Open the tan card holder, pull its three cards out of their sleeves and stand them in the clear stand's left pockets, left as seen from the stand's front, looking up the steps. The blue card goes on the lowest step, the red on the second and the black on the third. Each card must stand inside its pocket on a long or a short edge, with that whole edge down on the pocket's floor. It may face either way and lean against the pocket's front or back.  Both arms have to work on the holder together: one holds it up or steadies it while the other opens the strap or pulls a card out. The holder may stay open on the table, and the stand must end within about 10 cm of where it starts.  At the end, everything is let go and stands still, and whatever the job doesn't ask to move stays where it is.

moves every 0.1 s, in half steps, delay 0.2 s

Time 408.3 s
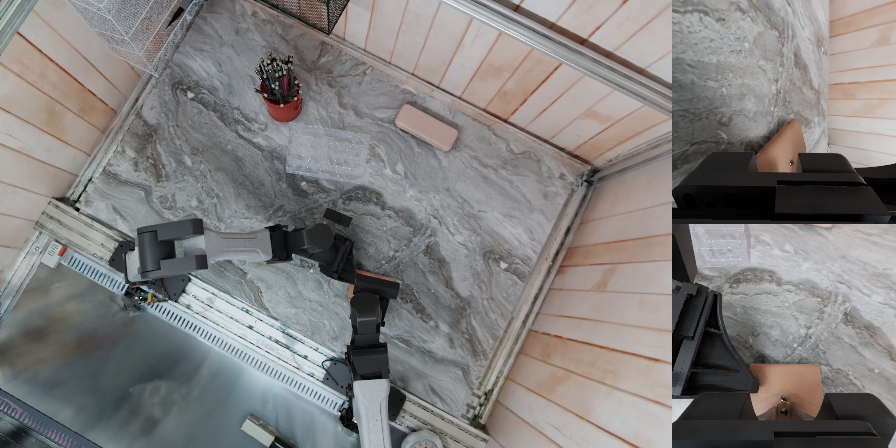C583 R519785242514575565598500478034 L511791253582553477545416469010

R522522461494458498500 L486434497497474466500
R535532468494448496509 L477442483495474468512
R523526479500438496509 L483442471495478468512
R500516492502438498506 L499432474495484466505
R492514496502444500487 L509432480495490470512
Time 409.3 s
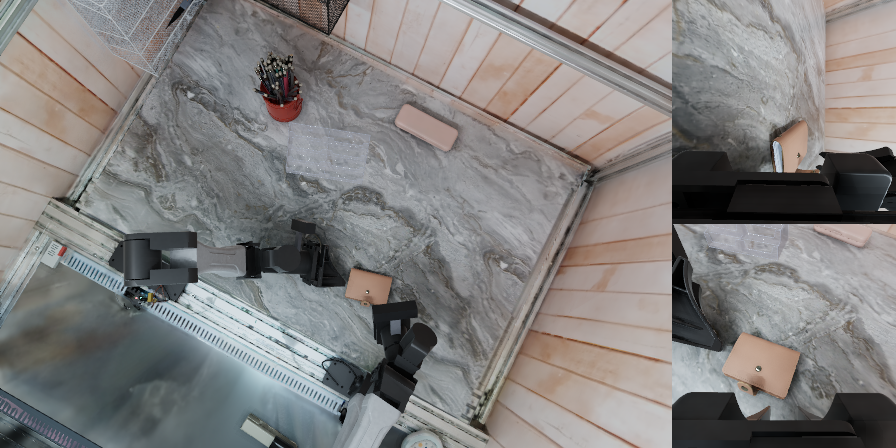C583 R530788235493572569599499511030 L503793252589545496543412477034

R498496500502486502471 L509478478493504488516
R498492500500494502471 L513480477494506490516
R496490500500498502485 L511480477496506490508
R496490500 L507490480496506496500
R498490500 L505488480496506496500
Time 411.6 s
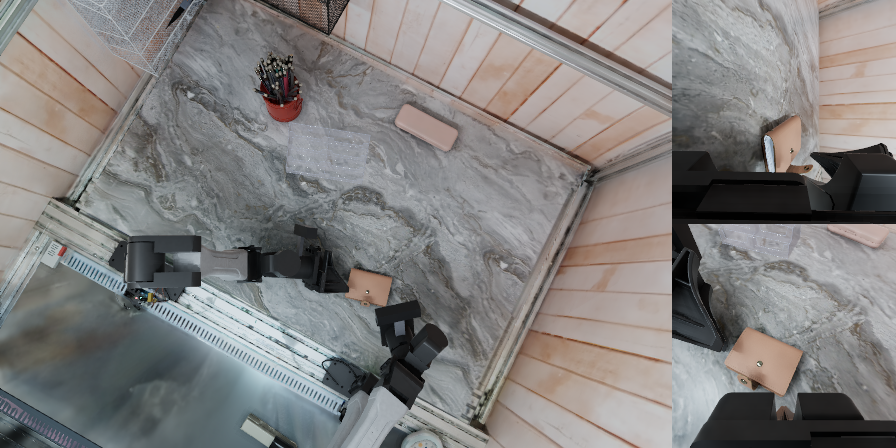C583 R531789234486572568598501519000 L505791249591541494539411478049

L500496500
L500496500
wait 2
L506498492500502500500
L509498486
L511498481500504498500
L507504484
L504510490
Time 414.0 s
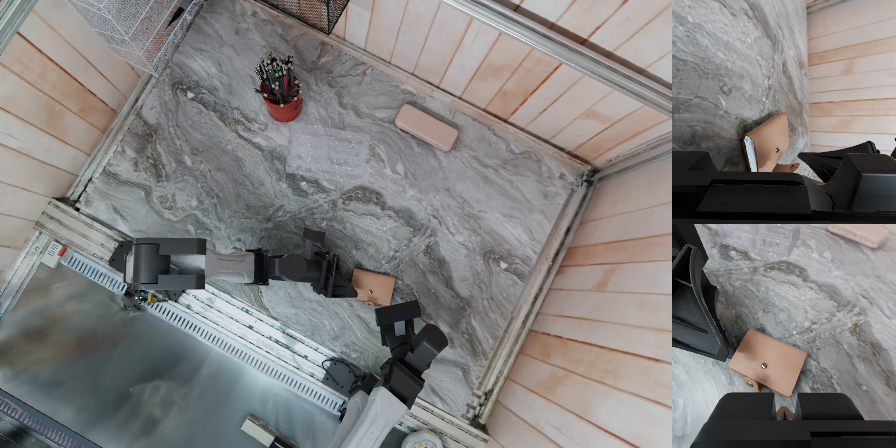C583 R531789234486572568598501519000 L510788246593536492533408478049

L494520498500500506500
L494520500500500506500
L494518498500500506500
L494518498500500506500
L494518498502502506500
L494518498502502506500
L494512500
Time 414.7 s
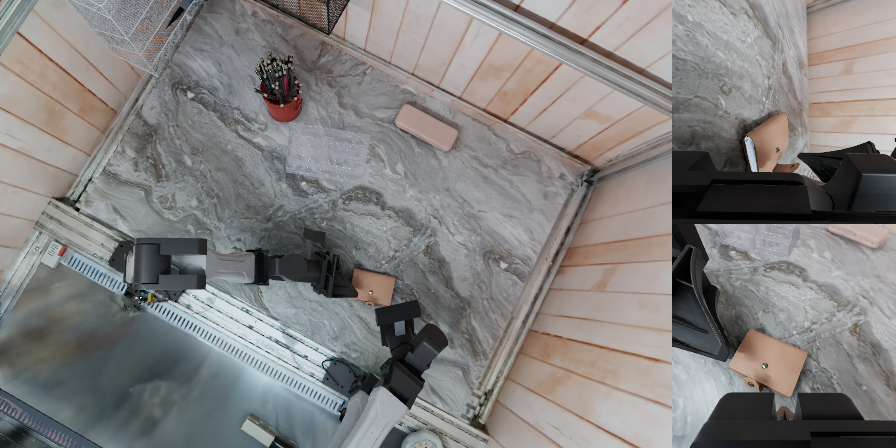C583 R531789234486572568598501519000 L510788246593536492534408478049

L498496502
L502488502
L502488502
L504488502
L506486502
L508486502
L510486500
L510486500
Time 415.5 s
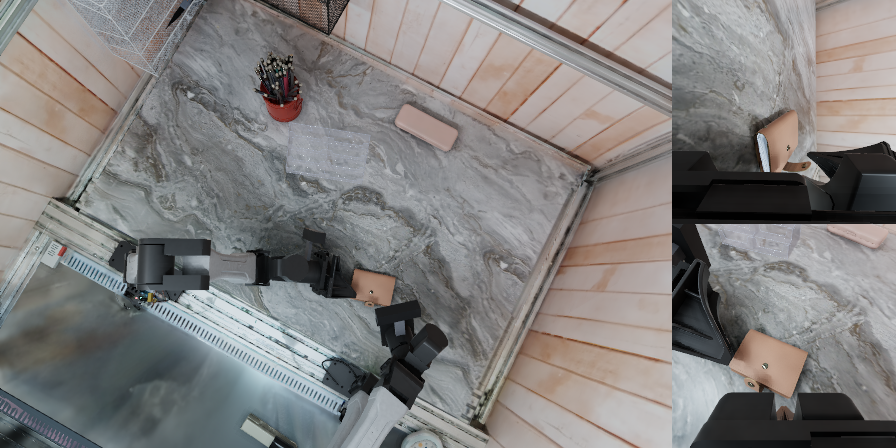C583 R531789234486572568598501519000 L509792246592539492537410478049

L510486500500500494500
L512484499
L514484497500500494500
L512484499500500494500
L512486497500500494500
L510488500
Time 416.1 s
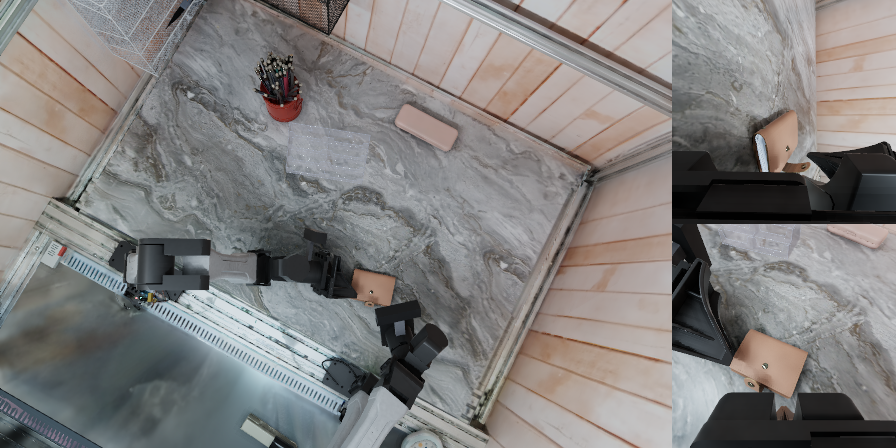C583 R531789234486572568598501519000 L510791245592539491537410477049

L510488500
L510488500
L508490500
L506492500
L504494500
L502496500
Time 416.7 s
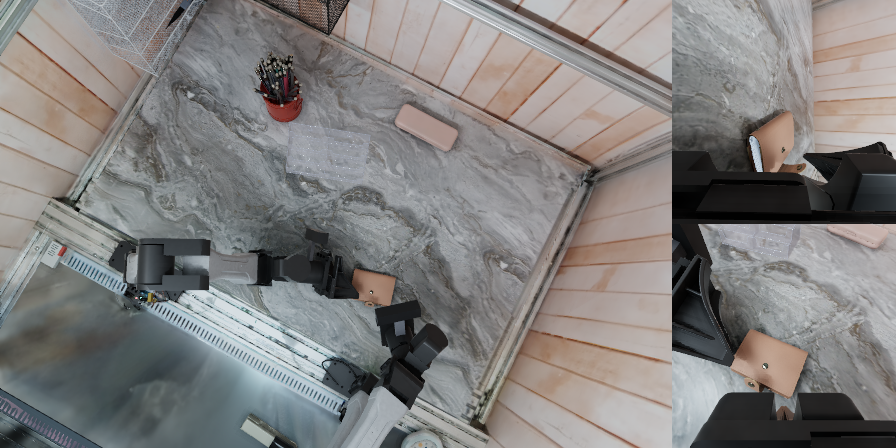C583 R531789234486572568598501519000 L511790245592538491536409477049

L502494500
L502494500
L502496500
hold
hold
hold
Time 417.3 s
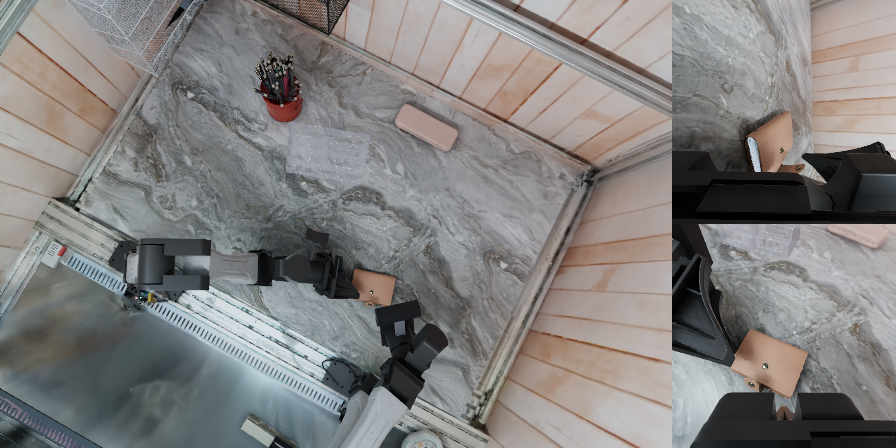C583 R531789234486572568598501519000 L511790245592538491535409477049

hold
L506484506492486492500
L513466513485474487500
L511452516479472475500
L505444520477474467500
L497456526479478471500
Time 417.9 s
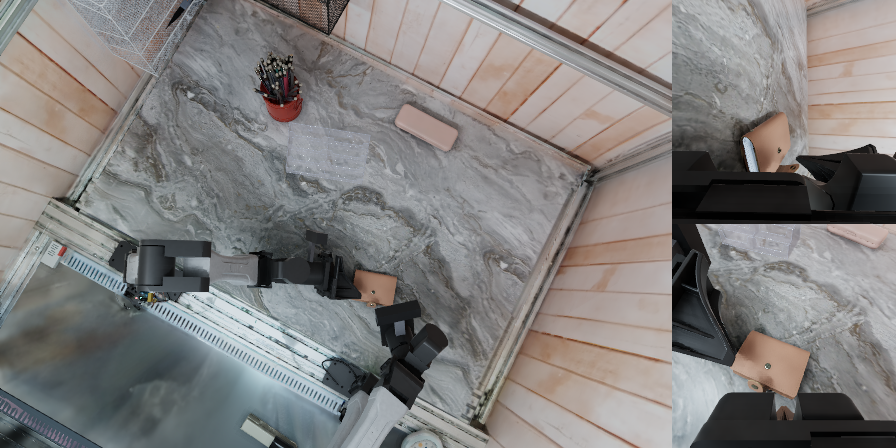C583 R531789234486572568598501519000 L513787245594533494532407481050

L493470528483480477500
L493478524487484485500
L495482524489488488500
L497486526492492494500
L495494520494494496500
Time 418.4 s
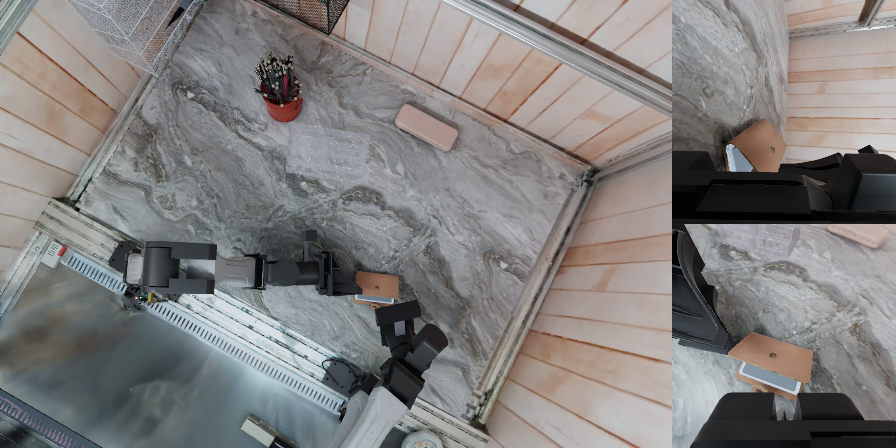C583 R531789234486572568598501519000 L513781247598519502519402492050

L495500516496496500500
L493502514
L493504514
L493504514
L493504512
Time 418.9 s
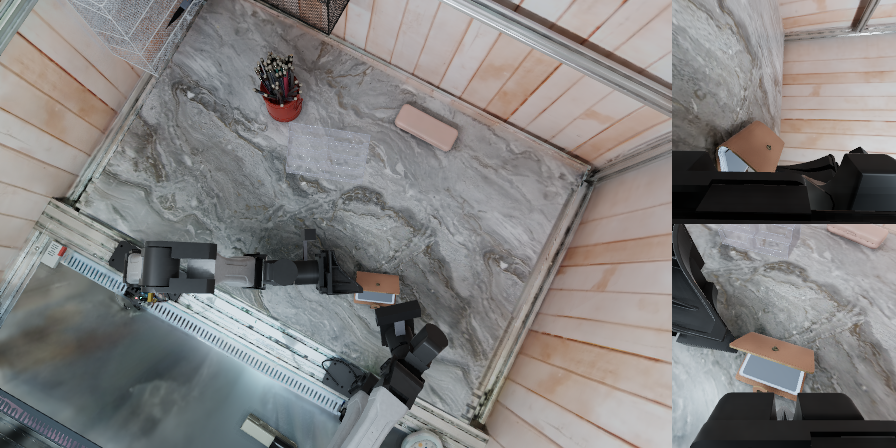C583 R531789234486572568598501519000 L514779248599516503516401494050

L492506510
L494504504
hold
hold
hold
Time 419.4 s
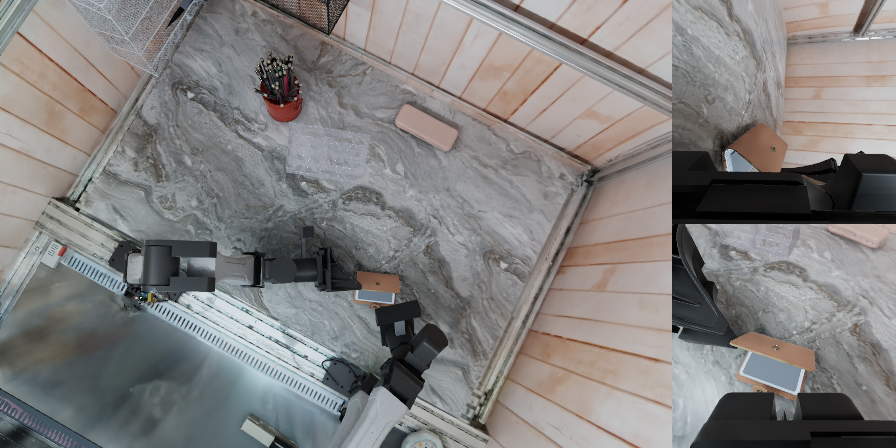C583 R531789234486572568598501519000 L513780250598517504517402495050

R509500516502494498500
R517500531506488494500
R522502539508484494500
R524498545510482494500
R524492549512480493500
R526486553512480493500
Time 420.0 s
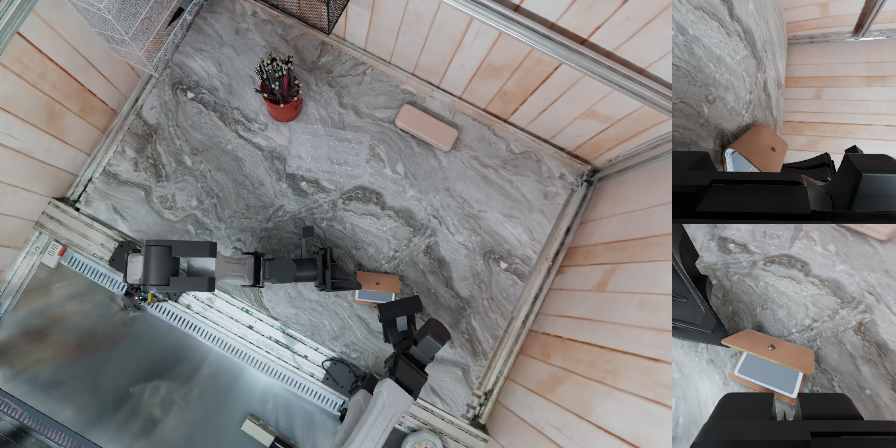C583 R532792235483574565598503522000 L513780250598517504517402496050

R520486543512486493500
R511492532510492496500
R503494520510496498500
R499500514506496500500
R496504508504496502500 L500498502500498500500
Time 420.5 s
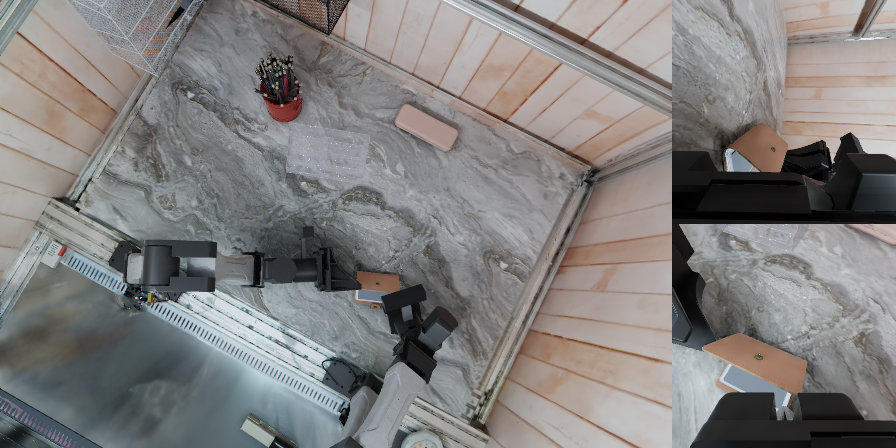C583 R535794240480573565596502528000 L513780250598517504517402496050

R492508504 L500500506
R490510498 L512502505500486502500
R490510496 L524504505500478502500
R490510496 L532504501500478502500
R490510494 L540500492500484502500
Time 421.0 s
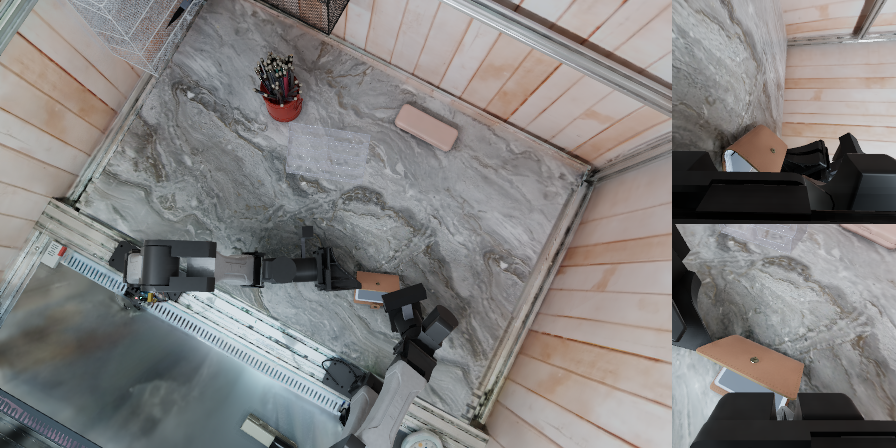C583 R536794241480573566596500528000 L513780251598517507518402496050

R488510495 L534506501500492504500
R488510495 L526518507500496506500
R488510495 L517534517503500518500
R488510495 L511542526507502526500
R488510493 L510544536509508534500
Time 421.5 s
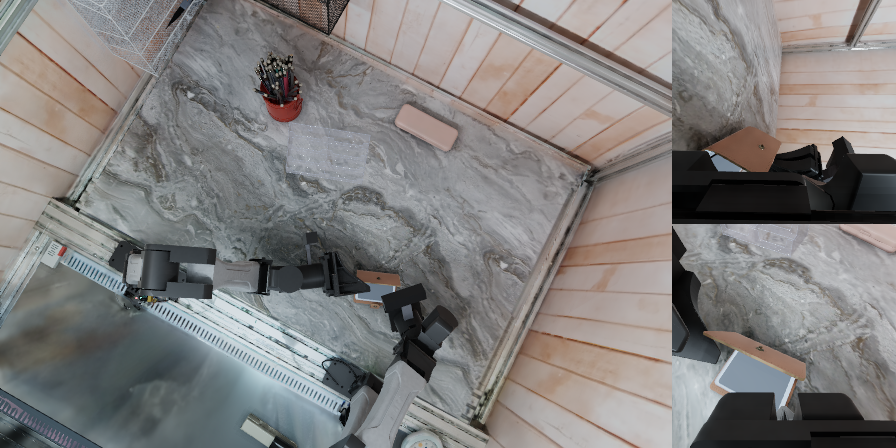C583 R536794242480572566596500529000 L518776249598515512516401497050

R490510492 L506536536514514537500
R490510492 L507520534516524535500
R488510493 L509510532515532531500
R488510493 L511516534515534525500
R490510492 L512526538515536523500
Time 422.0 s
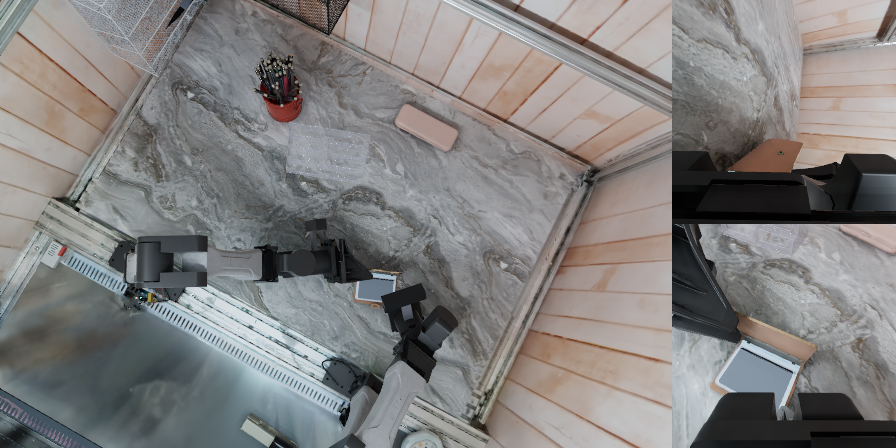C583 R536794242480572567596499529000 L519781258594534507535407490050

R488510493496498504500 L512534536513536511500
R488510491496498504500 L511542532508536502500
R490508490496500504500 L499560520504534504500
R494508490496500504500 L484568507502534506500
R494510500 L468548495502530504500
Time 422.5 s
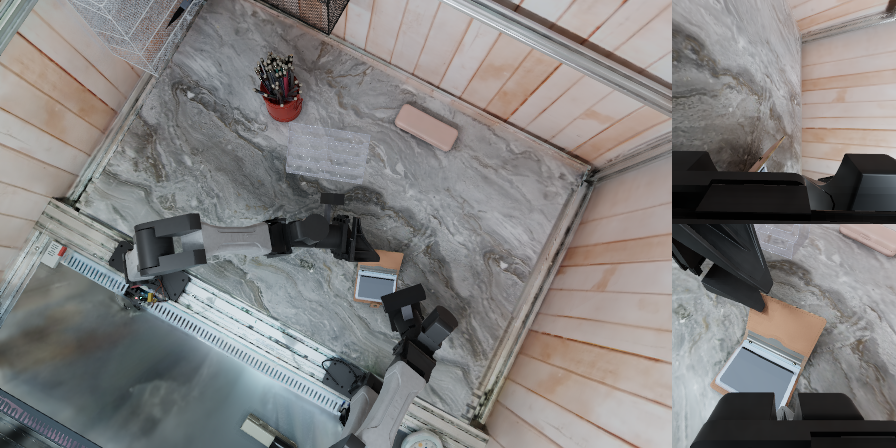C583 R536794242480571567595499530000 L522780267593537496535409480050

R496508508496502504500 L456526492502524502500
R497510512496502504500 L449536482502514506500
R497508514496502504500 L453540478504506510500
R496510506494502504500 L473522481504502506500
R494510498490502504500 L491508480508504502493
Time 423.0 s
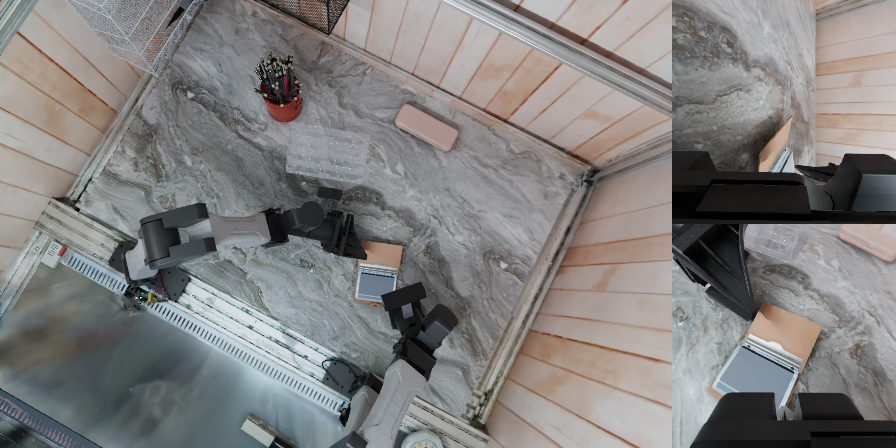C583 R536794244480569569595498531000 L514790268589542484538411477050

R492512490488504505500 L497506476508506502493
R491512486488504507500 L495512474508508502500
R489512484486504507500 L493516478506508504500
R489512484486504507500 L493518482506506506500
R489512484486504507500 L495516488506504504500
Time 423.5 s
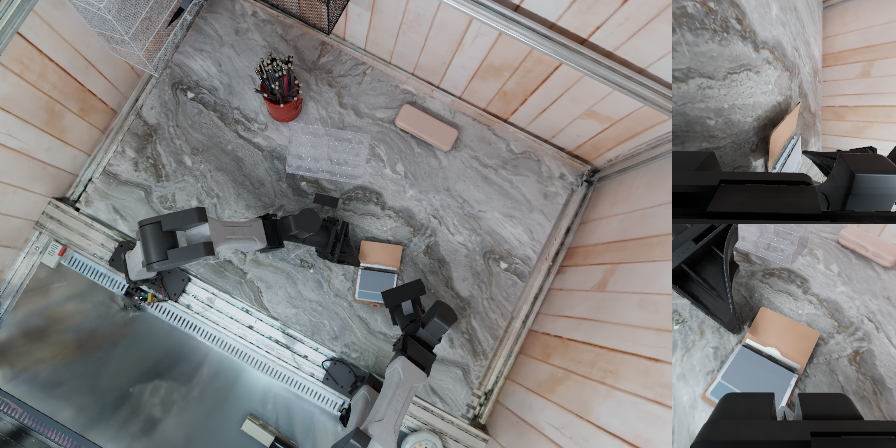C583 R536794246479569570595497531000 L512792264588544482539412474042

R489512484488504507500 L499516488504504504472
R489512484488504509500 L506516490504502504472
R489512484488504509500 L512516489504502504484
R489512484488504509500 L510516492504500504506
R489512484488504509500 L510514496
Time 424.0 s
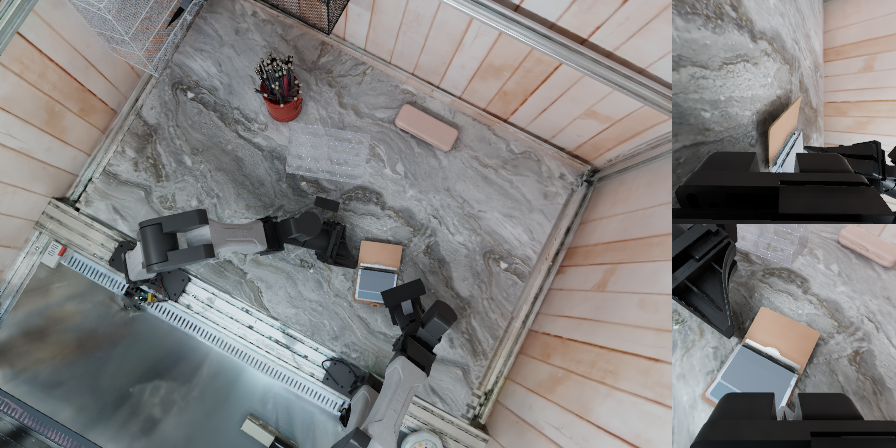C583 R536794246480569570595497531000 L511792262587545481539412473011

R489512484488504509500 L510514500
R489512484488504509500 L510514502
R489512484488504509500 L508514502
R489512484488504509500 L508514502
R489512484488504509500 L506514500
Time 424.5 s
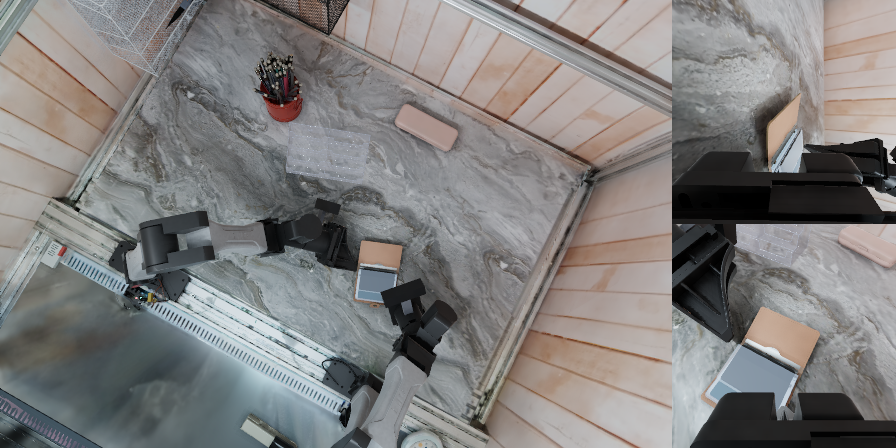C583 R536794246480569570595497531000 L512792261587545481539412472013

R489512484488504509500 L502518498
R489512484488504509500 L498520498
R489512484488504509500 L496514498
R489512484488504509500 L498506500
R489512484488504509500
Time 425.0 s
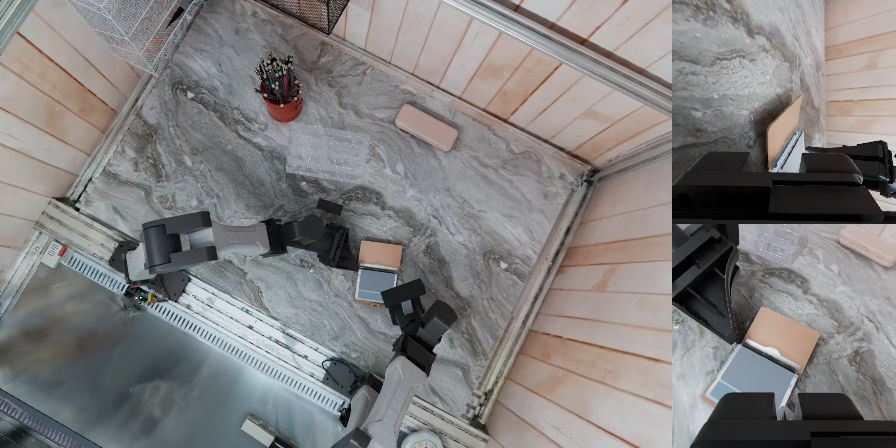C583 R536794246480569570595497531000 L512794261586547481541413471013

R489512484488504509500 L502496502
R489512484488504509500 L502496502
R489512484488504509500
R489512484488504509500 L502496502
R489512484488504509500 L502496502
R489512484488504509500
R489512484488504509500
R489512484488504509500
R489512484488504509500
R489512484488504509500 L508498504
R489512484488504509500 L514498507500500496500
R489512484488504509500 L514500505
R489512484488504509500 L508506502
R489512484488504509500 L502508500
R489512484488504509500 L502504500
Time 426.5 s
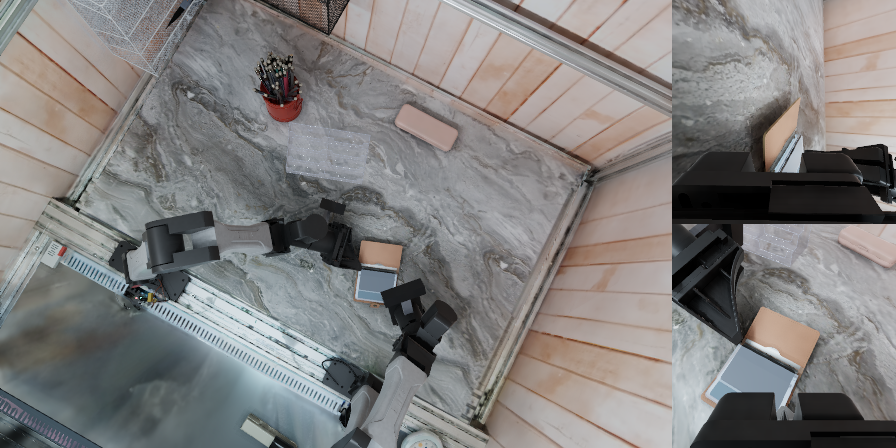C583 R536794246480569570595497531000 L515794261587546482539413471013

R489512484488504509500 L504500498
R489512484488504507500 L504500498
R489512484488504509500 L506500498
R489512484488504509500 L506502498
R489512484488504507500 L508502498
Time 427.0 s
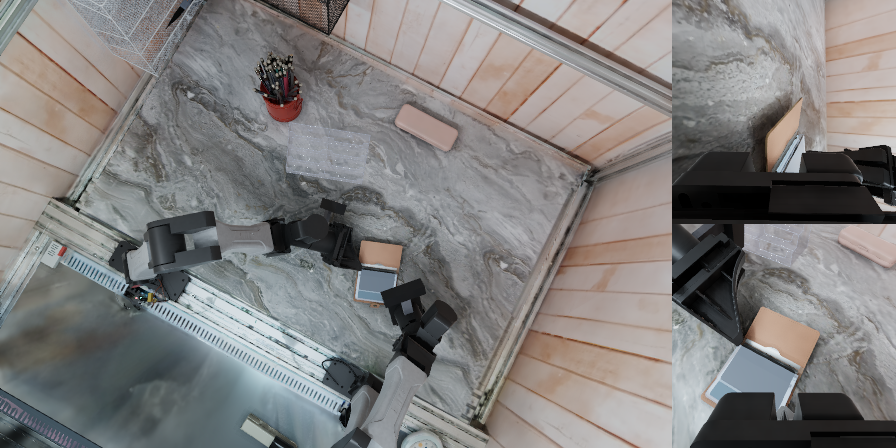C583 R536794246480569570595497531000 L515794261587546481540413471013

R489512484488504509500 L510502496500502498500
R489512484488504509500 L512500495
R489512484488504509500 L512502493
R489512484488504507500 L512502491
R489512484488504509500 L506506492
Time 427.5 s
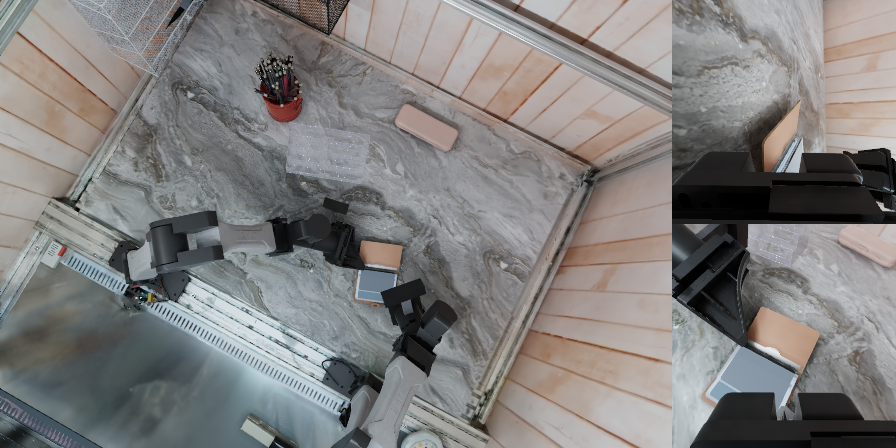C583 R536794246480569570595497531000 L517794261587545482539413470013

R489512484488504509500 L502508492
R489512484488504509500 L498508494
R489512484488504509500 L498506496
R489512484488504507500 L498506496
R489512484488504509500 L498506496
R489512484488504509500 L498506496
R489512484488504509500 L498506496
R489512484488504507500 L498504498
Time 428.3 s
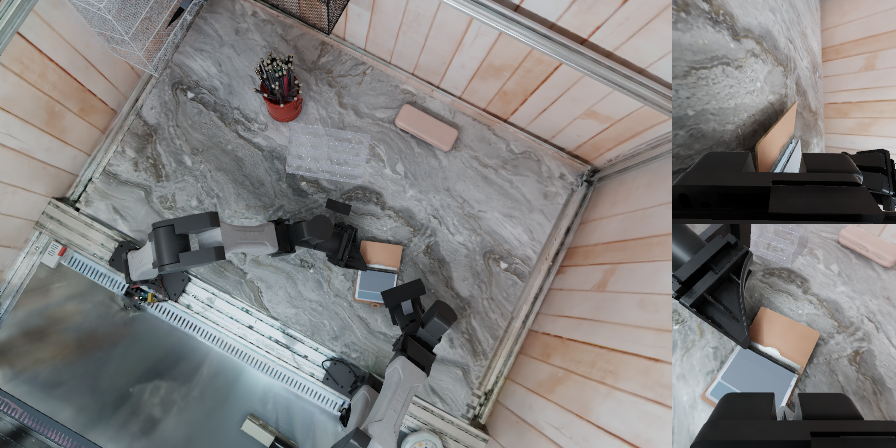C583 R536794246480569570595497531000 L518794261588545481538413470013

R489512484488504509500
R489512484488504509500
R489512484488504509500
R489512484488504507500 L498504502500500500495
R489512484488504509500 L498508502500500500495
R489512484488504509500 L498508502500500500495
R489512484488504509500 L500504502
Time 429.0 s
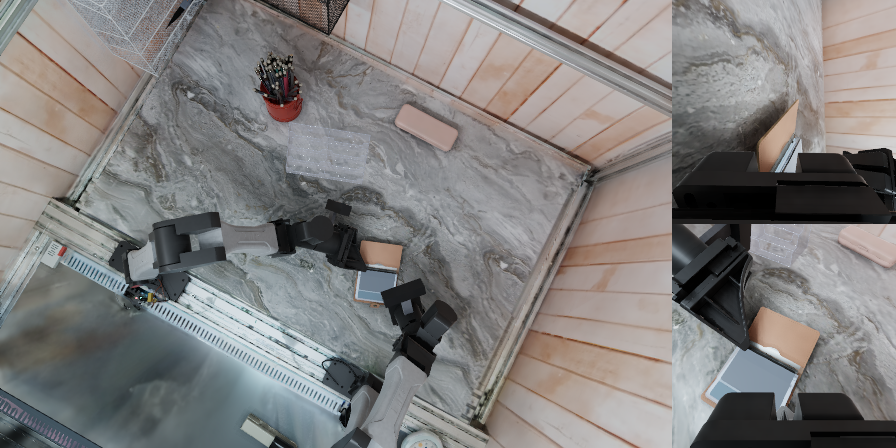C583 R536794246480569570595497531000 L518795260587545481539413470005

R489512484488504507500
R489512484488504507500
R489512484488504507500 L500500508
R489512484488504507500 L501500514500498500500
R489512484488502507500 L501498516
R489512484488502507500 L503498520500496498500
R489512484488502507500 L503496526
R489512484488502507500 L503496530
R489512484488502507500 L503496528
R489512484488502507500 L503496522
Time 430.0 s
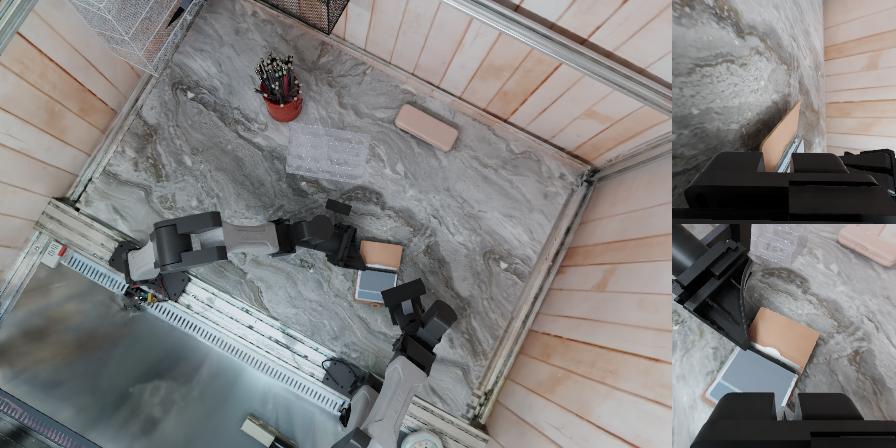C583 R536794246480569570595497531000 L518795261587545480538412470003

R489512484488502507500 L503496518
R489512484488502507500 L503496516
R489512484488502507500 L503498514
R489512484488502507500 L502498510
R489512482488502507500 L502498506
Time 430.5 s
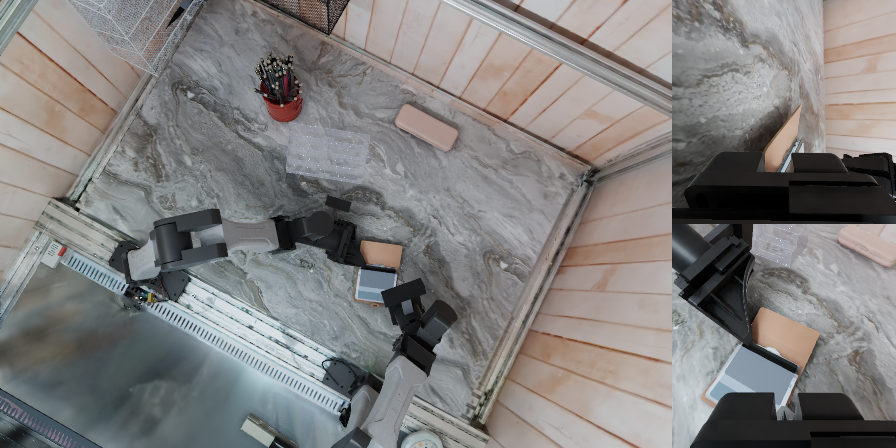C583 R536794246480569570595497531000 L518795263588544481538412471003

R489512482488502507500
R489512482488502507500
R489512484488502507500
R489512484488502507500 L498498508498508502500
R489512482488502507500 L495498518496518504500
R489512482488502507500 L502486540498516496500
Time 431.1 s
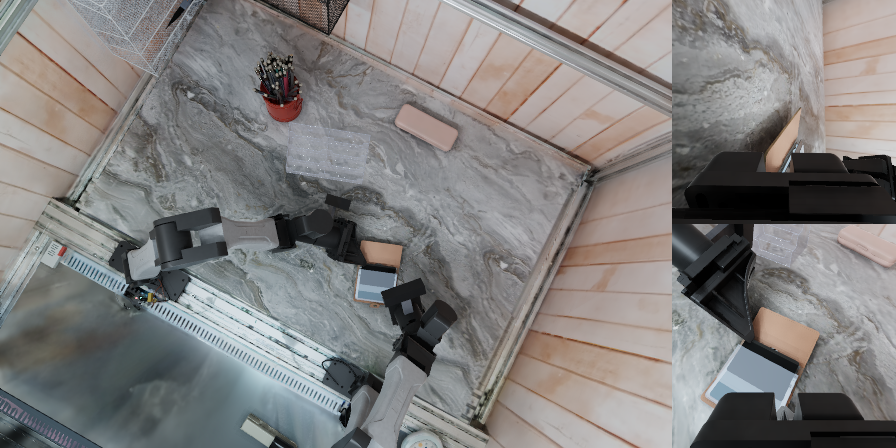C583 R536794246480569570595497531000 L518795264588544481538412471003

R489512482488502507500 L507476558501510488500
R489512482488502507500 L507474562505508482500
R489512482488502507500 L506474556509508478500
R491512484488504507500 L505472532521514473500
R491512484488502507500 L503470514531520471500
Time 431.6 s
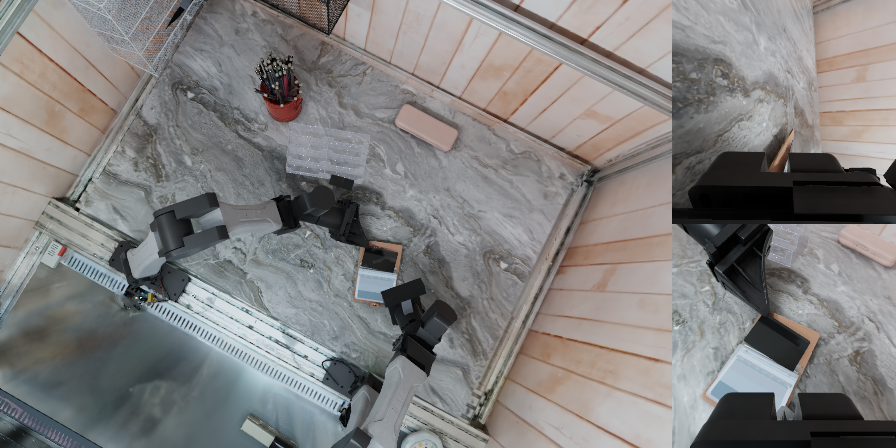C583 R536794246479569569595497531000 L520791278590539480532411468000

R491512484490502506500 L494458494541522470500
R491512484490502504500 L485448487547522468500
R491512484490502504500 L475438483551522470500
R491512484490502504500 L467424483551522468500
R491512484490502504500 L460414498553520468500
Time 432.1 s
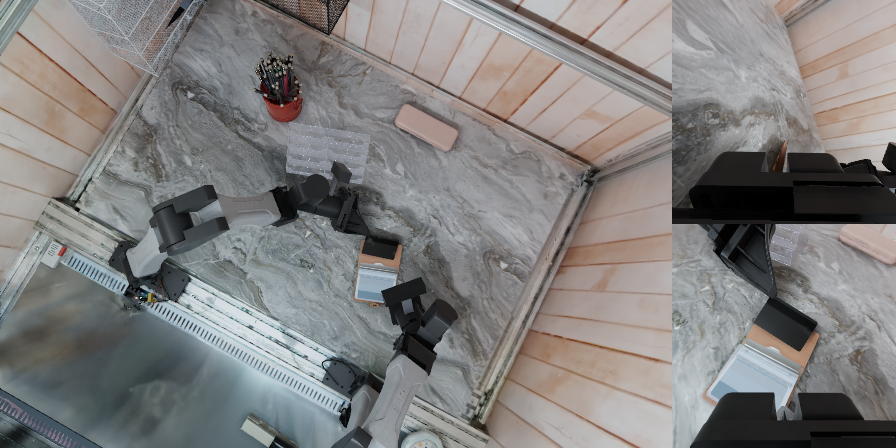C583 R536794246479570569595498531000 L519788282593531480517417447000

R491512484490502504500 L451418514553518470500
R491512484490502504500 L441430535553514474500
R491512484490502504500 L436440545551512478500
R491512484490502504500 L447454532541512482500
R491512484490502504500 L447458528539512482500
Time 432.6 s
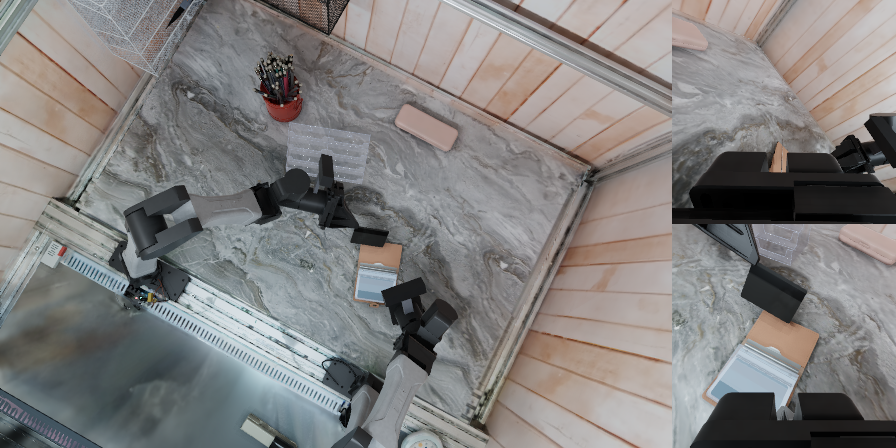C583 R536794246479570569595498531000 L512778287595525482503433425000

R491512484490502504500 L445458526539514484500
R491512484490502504500 L449462518533514487500
R491512484490502504500 L447454528537512484500
R491512484492502504500 L443454529539512482500
R491512484490502504500 L449464518533512487500
